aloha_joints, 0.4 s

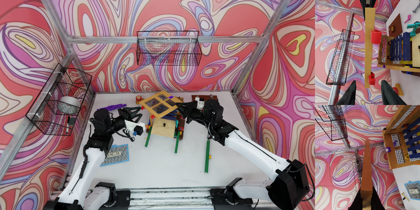R joints 32 76 57 6 -15 94, 352 -42 321, 68 71 -18, -22 -5 -98, 12. L joints -8 59 44 6 42 84, 317 148 319, 65 -75 -12, -25 -6 -97, 36. Camera -119 63 905, 63 -1 -77, -2 -100 -1
[-0.142, 1.030, 0.766, 0.103, 0.735, 1.460, 0.40, 0.551, 1.321, 1.003, 0.111, -0.269, 1.634, 0.13]

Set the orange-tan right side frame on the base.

[-0.055, 0.918, 0.753, -0.067, 0.821, 1.394, 0.41, 0.440, 1.154, 0.864, 0.059, -0.276, 1.522, 0.00]
